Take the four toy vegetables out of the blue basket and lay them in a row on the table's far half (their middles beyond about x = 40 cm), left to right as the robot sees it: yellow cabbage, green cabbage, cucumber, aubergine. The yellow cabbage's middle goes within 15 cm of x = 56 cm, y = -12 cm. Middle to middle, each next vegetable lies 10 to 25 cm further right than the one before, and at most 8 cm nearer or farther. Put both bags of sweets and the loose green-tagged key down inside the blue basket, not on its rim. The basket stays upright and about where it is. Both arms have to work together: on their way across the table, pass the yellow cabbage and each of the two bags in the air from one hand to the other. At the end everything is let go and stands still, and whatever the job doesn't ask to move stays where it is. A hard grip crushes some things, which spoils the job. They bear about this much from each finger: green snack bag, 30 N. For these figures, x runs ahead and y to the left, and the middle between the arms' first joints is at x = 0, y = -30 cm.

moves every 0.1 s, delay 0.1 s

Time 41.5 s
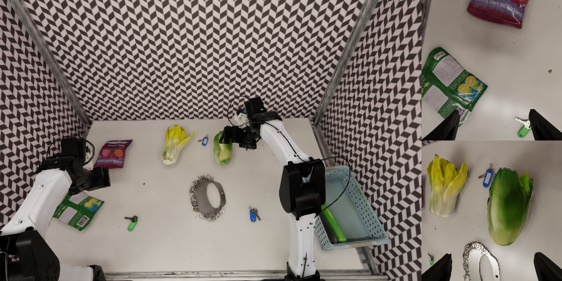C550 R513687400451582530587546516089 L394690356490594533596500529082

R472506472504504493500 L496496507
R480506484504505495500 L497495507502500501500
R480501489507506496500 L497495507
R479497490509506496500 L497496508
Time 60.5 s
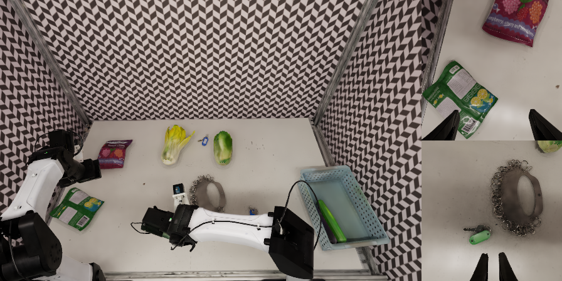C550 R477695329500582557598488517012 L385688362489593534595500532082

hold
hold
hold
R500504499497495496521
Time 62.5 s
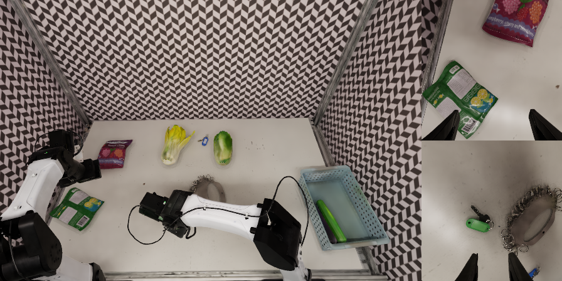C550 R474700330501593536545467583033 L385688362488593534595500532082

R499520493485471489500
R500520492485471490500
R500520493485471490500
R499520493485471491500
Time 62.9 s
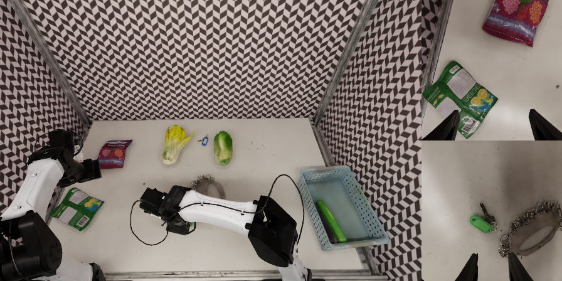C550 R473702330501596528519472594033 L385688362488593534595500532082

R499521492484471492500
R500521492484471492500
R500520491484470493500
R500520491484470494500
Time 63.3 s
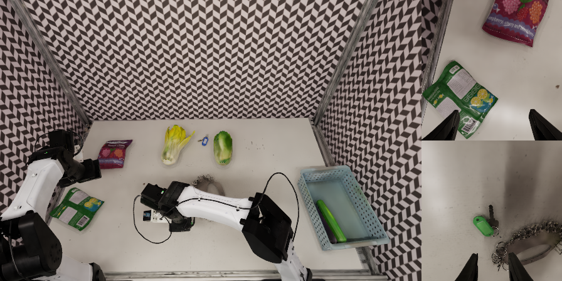C550 R472705331501598521492479598033 L385688362489593534595500532082

R500519490484470495500
R500519490484470496500
R501519490484470496500
R501521490485474497500
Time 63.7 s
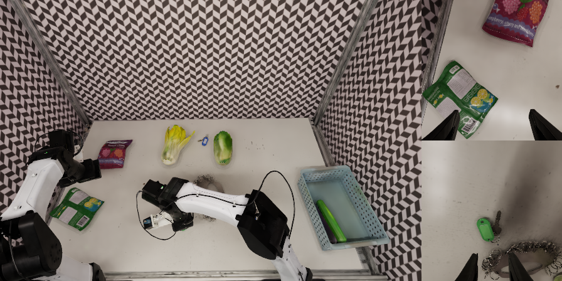C550 R471707331500599513466488593033 L385688362489593534595500532082

R501523490486478497500
R501524489488485498500
R501523490490491498500
R501523491491495499500
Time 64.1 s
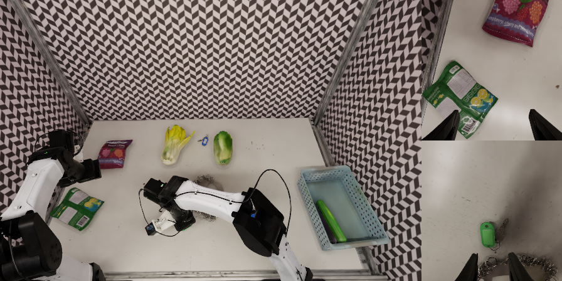C550 R471710331500600507449494586033 L385688362489593534595500532082

R502524491492497498500
R504527490491498498500
R505528490491498497500
R506526489491499497500
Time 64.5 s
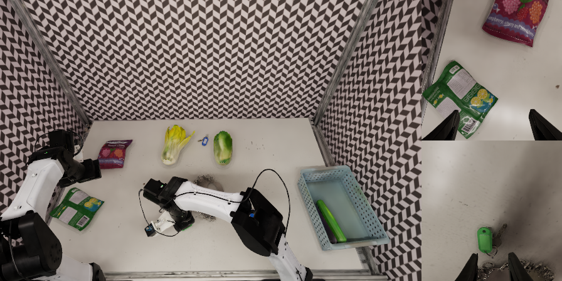C550 R470712331499600507447493584033 L385688362489593534595500532082

R505522490492499497500
R506520490492499497500
R506519490492499497500
R507519489491499497500
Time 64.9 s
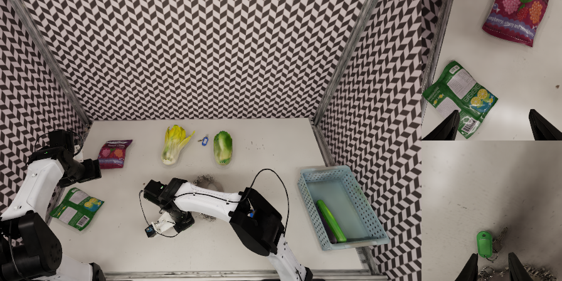C550 R469713331499600507446493584033 L385688362489593534595500532082

R507519489491499497500
R507516491492499497500
R504509494495500498500
R502502496
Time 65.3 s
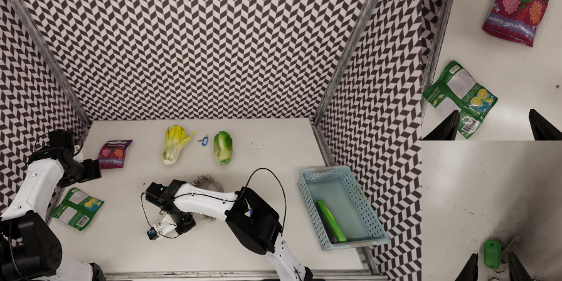C550 R471718329501600501446499584033 L385688362489593534595500532082

R501499497
R501499498
R502499499
R502499499
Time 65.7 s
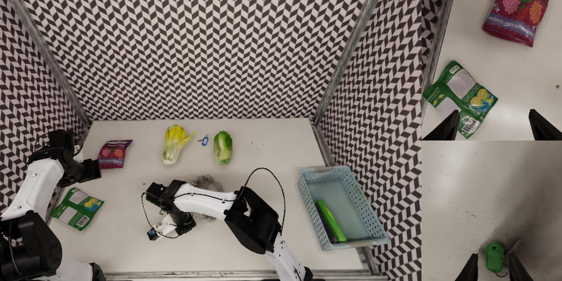C550 R471718329501600500446501584033 L385688362489593534595500532082

hold
hold
hold
R499498501
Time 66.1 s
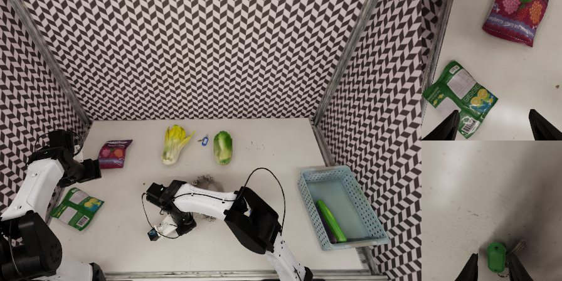C550 R471718328502600499446502584033 L385688362489593534595500532082

R499498501
R499498501
R499498501
R499498501
R501499504504500503500
R502499506508500505500
R502499507509500506500
R497493510510500508500
R493495510508500507500
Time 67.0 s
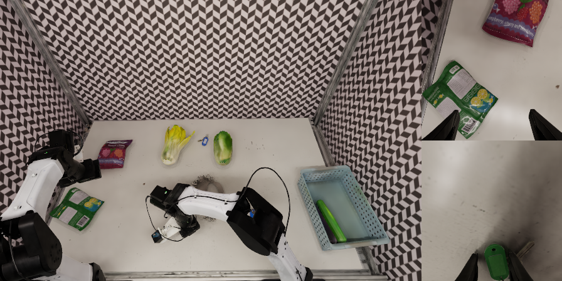C550 R474720328502600502446499584033 L385688362489593534595500532082

R492497509506500506500
R492499507505500505500
R493501506504500504500
R494501506504500504500
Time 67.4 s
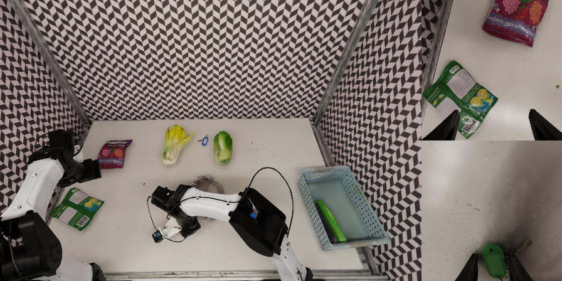C550 R474720329499600505446495584033 L385688362489593534595500532082

R494501506503500504500
R494501506503500503500
R494501506503500503500
R493501506503500503500
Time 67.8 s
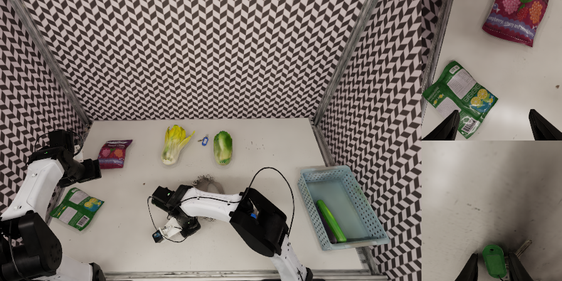C550 R474720329498600506446495584033 L385688362489593534595500532082

R493501506503500503500
R494501505503500503500
R495501504502500502500
R497501502
R498502501
R500502500
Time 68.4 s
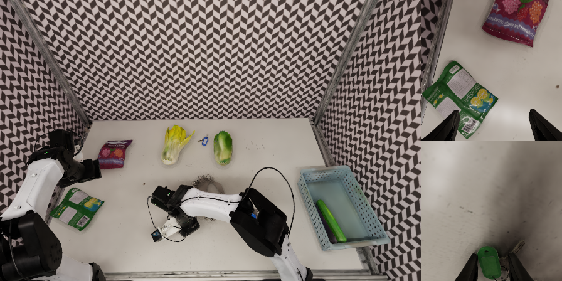C550 R472720330496600507446492584033 L385688362489593534595500532082

R501502500
R502502500
R501502499
R501502499
R501502499
R501502499
R502502499
R501502499
R502502499500500500477
R502501498500500500477
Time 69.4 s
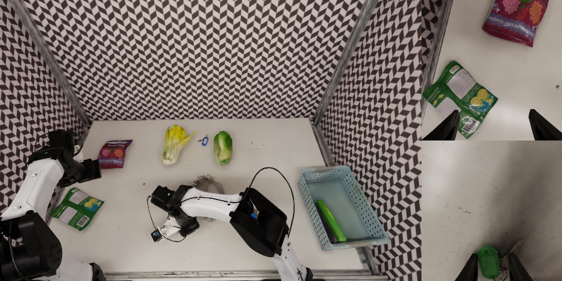C550 R472720330496600507446492584029 L385688362489593534595500532082

R502501499500500500487
R501501499500500500491
R502501499500500499491
R501501499500500499491
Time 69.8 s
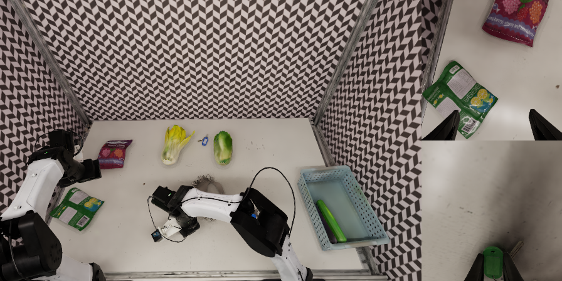C550 R473720330496600508446491584020 L385688362489593534595500532082

hold
R502501500
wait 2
R496481495
R492462490
R488440487
R486424485
R496420488499508501490
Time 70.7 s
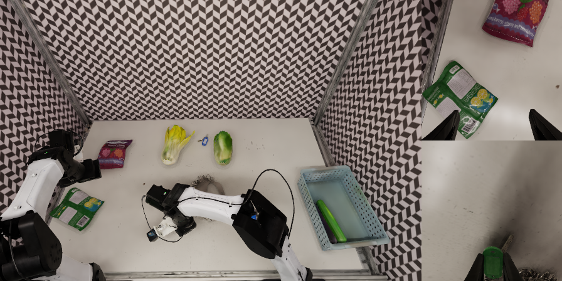C550 R469712329495599509445489583020 L385688362489593534595500532082

R508421490499517501490
R529439496499522500490
R544453500499523500490
R547464503500521501490
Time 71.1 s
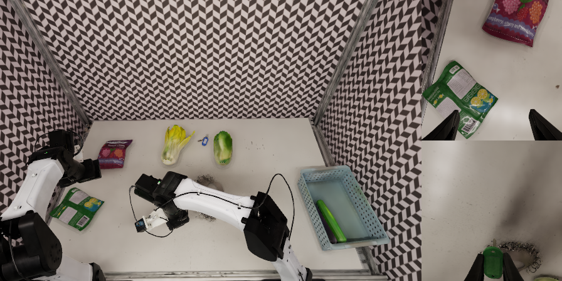C550 R467695328494599511456488589020 L385688362489593534595500532082

R548472508500520502490
R546477511501520503490
R546480510501519504490
R544478512503519505490
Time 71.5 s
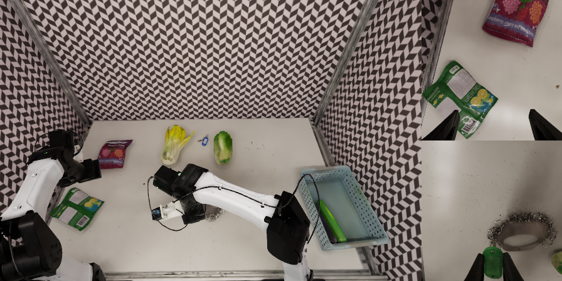C550 R482691331497599511475489596020 L385688362489593534595500532082

R542477513504519506490
R540477513504518506490
R541479513504518506490
R542480513504518505490
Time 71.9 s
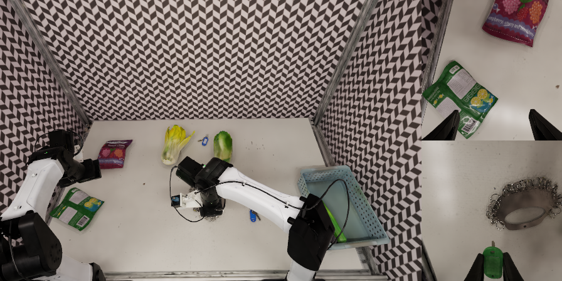C550 R496688335498599513494487599020 L385688362489593534595500532082

R542481513504518505490
R541480513505518505490
R542481512505518505490
R541481512505517505490
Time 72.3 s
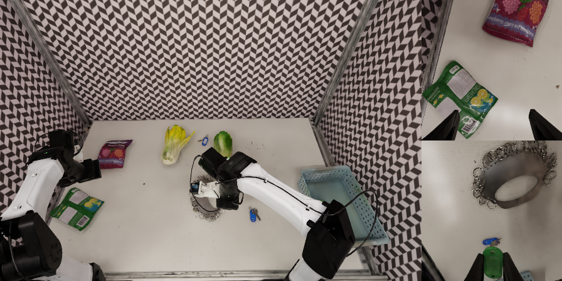C550 R510687340498599516513485598020 L385688362489593534595500532082

R542481512505517505490
R542481512505517504490
R541482511505517504490
R541483510505517504490
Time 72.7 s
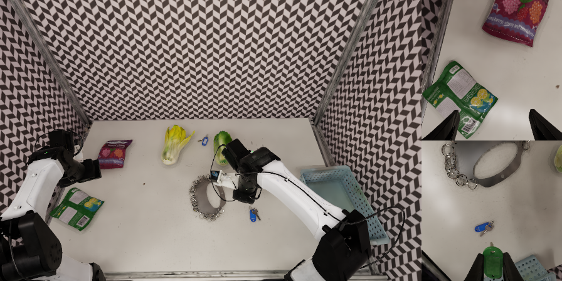C550 R526684346500598519534482592020 L385688362489593534595500532082

R541483510505517504490
R540483510505516504490
R540482511505516503490
R540483511505515503490
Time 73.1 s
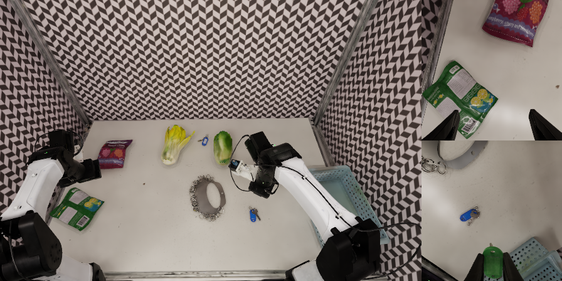C550 R539683350503598521550480585020 L385688362489593534595500532082

R539482511506515503490
R539481511506515503490
R538479512507514503490
R537478514508514503490
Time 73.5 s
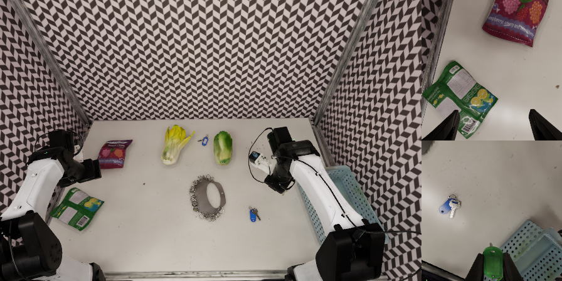C550 R554682353507598521565480573020 L385688362489593534595500532082

R537477516508514503490
R537478517508514503490
R537481517507514503490
R537484515507514503490
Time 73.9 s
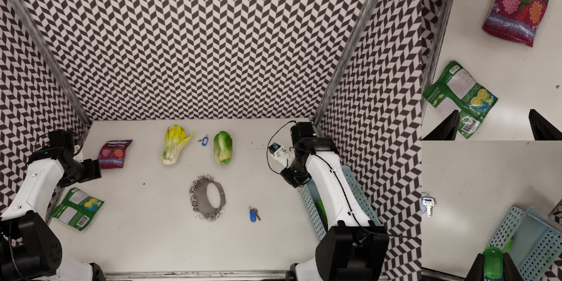C550 R568680357511597523578477559020 L385688362489593534595500532082

R538484514507514502490
R538484513508514502490
R539485513508514502490
R540486511508515502490
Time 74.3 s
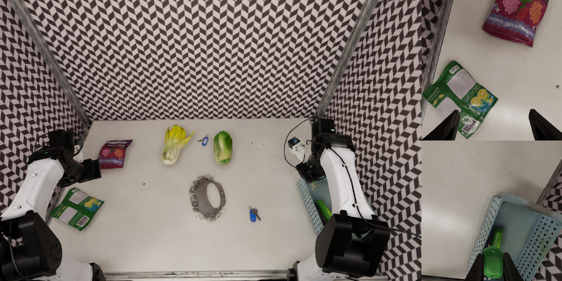C550 R582680359514596523587477544020 L385688362489593534595500532082

R540487511508515501490
R540488510509516501490
R541489509509517500490
R540490508509516500490
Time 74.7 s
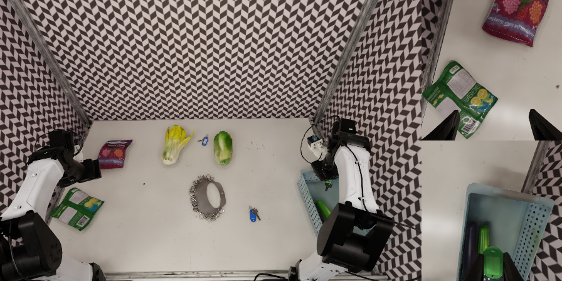C550 R596681360518596522593476528020 L385688362489593534595500532082

R538497509509516500490
R536505509509515499490
R527504509508512499490
R518516507506507500490
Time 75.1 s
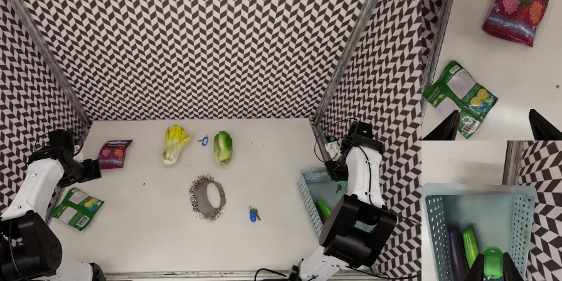C550 R608684361522595523596475512020 L385688362489593534595500532082

R511524507505504500490
R508526506505502500490
R507528507505501499490
R509528510506501499490
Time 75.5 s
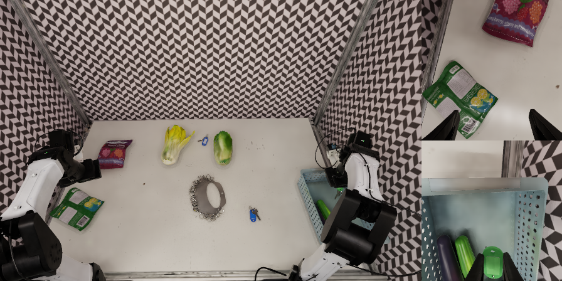C550 R610695360522595521597475508020 L385688362489593534595500532082

R508520511507501499490
R512517512506501499490
R516515513507500498490
R513507512506500499490
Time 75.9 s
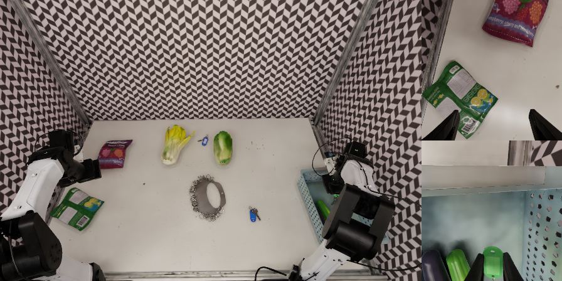C550 R612705360523595522597475506020 L385688362489593534595500532082

R513510509505499500490
R513507510505499500490
R514508509505498500490
R510504508504498500490
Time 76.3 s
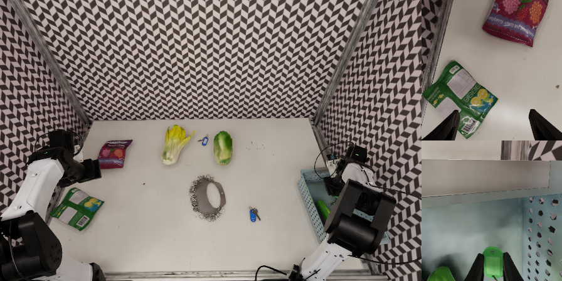C550 R616711361524594523597474505020 L385688362489593534595500532082

R508502508504498500490
R507499508504498500490
R507500507503499500490
R507502506503499500490
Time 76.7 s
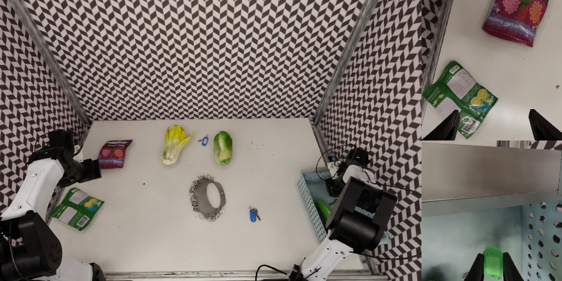C550 R618714362524594524596474505020 L385688362489593534595500532082

R507502506503499500490
R507501506503499500490
R507501506503499501490
R505499505503498501490
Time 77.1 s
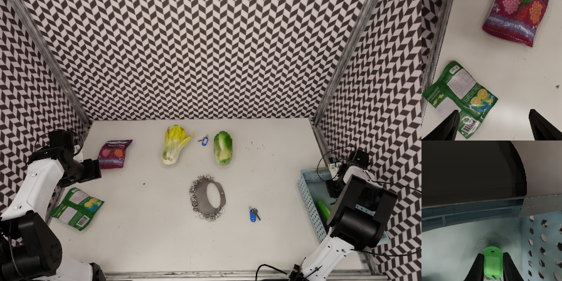C550 R620717362524594524596474504020 L385688362489593534595500532082

R503496505503498501490
R502494504
R501495504
R501495504
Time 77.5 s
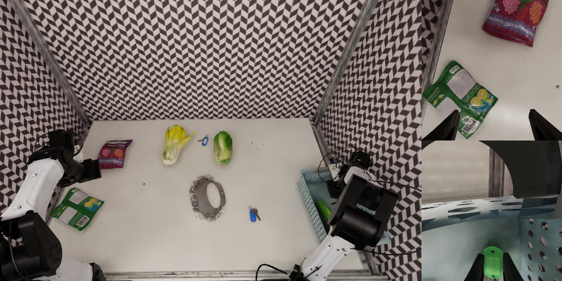C550 R621717362524594525596474505020 L385688362489593534595500532082

R501495504
R501495504
R501495504
R501495504
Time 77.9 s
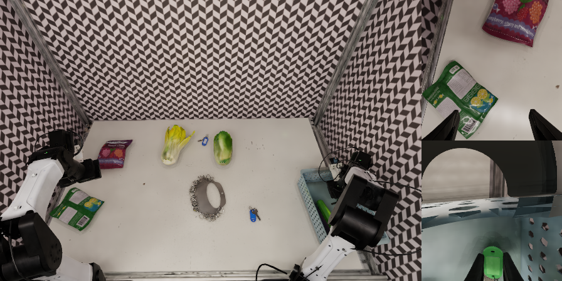C550 R621717362523594526597475505020 L385688362489593534595500532082

R502495504
R502495503
R502495503
R501497501
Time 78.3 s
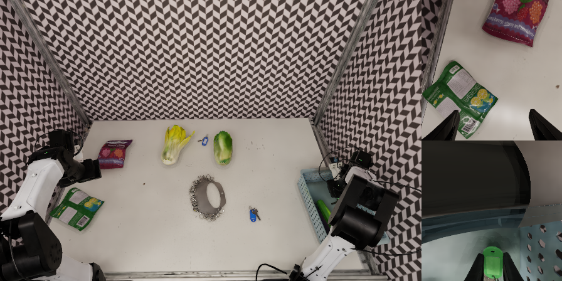C550 R621717363523594527597475506020 L385688362489593534595500532082

hold
hold
hold
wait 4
R501499500500501499518
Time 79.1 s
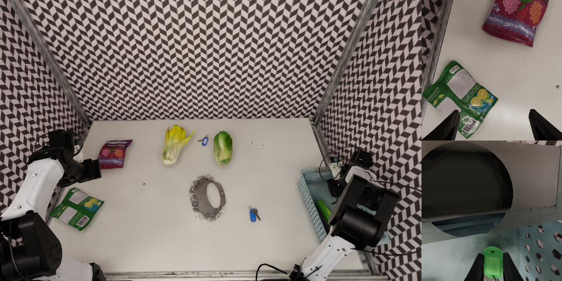C550 R621717363523594527597475506020 L385688362489593534595500532082

R501498500500501499518
R501498500500500499514
hold
hold
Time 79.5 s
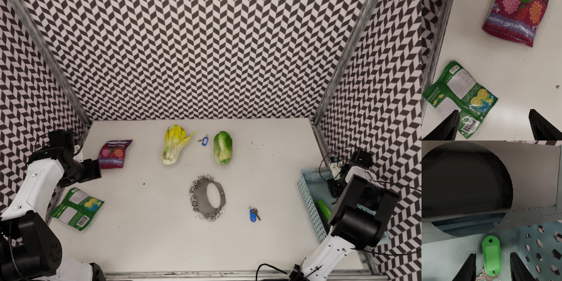C550 R621717363523594527597475506037 L385688362489593534595500532082

hold
hold
hold
hold
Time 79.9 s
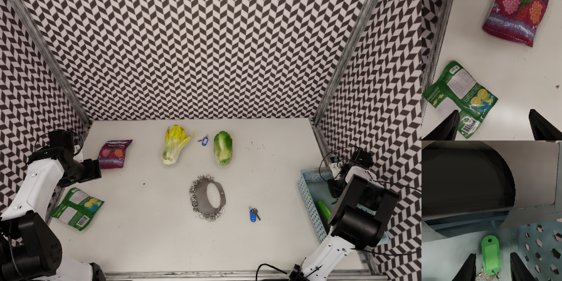C550 R621716363523594526597474505037 L385688362489593534595500532082

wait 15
R499482500500500502500
R499464500
R495455488499500507500
R489457474498499512500
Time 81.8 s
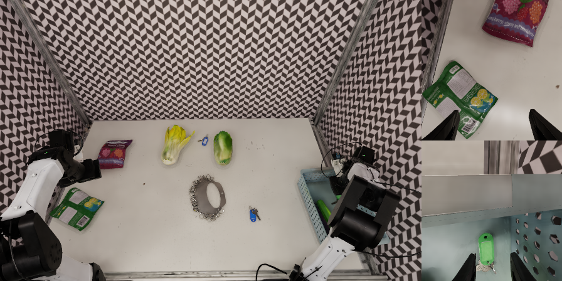C550 R622709364524593527596474505037 L385688362489593534595500532082

R481480456495499516500
R475501448493498517500
R472512450493497517500
R470517451493497517500
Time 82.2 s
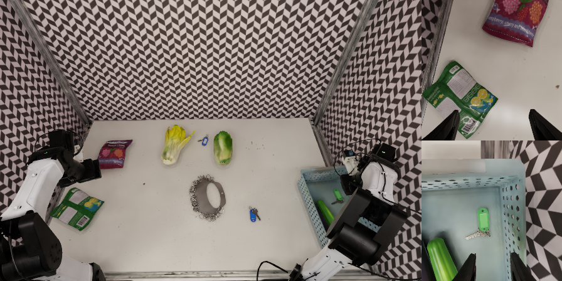C550 R621698354517595527598481504037 L385688362489593534595500532082

R473515454495497515500
R475512459496497514500
R479510468497497512500
R480510474497497511500
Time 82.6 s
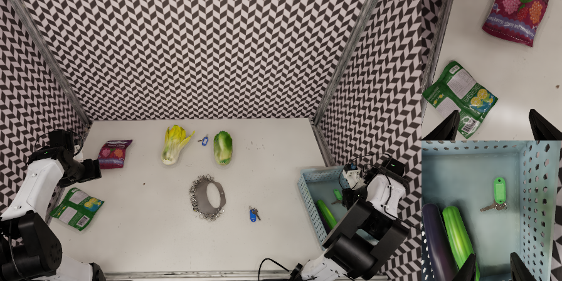C550 R616699341507597524599491505037 L385688362489593534595500532082

R481512477498497510500
R481512478498498510500
R483510480498498509500
R485509484498499508500
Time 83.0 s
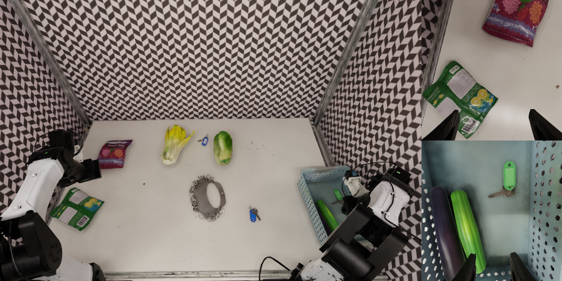C550 R614699335502597523600496507037 L385688362489593534595500532082

R485509485498499508500
R485510486498499508500
R485510486498499508500
R486510486498499508500
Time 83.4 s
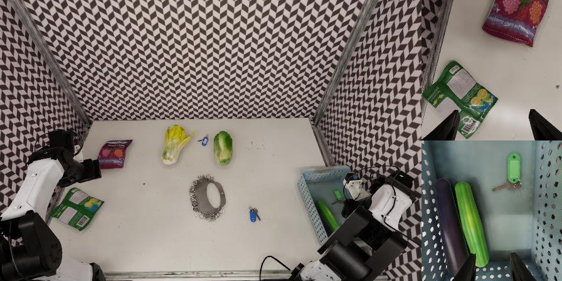C550 R613699333501597523600498507037 L385688362489593534595500532082

R486510488498499508500
R488509491499499507500
R488509493499499507500
R488509494499500507500
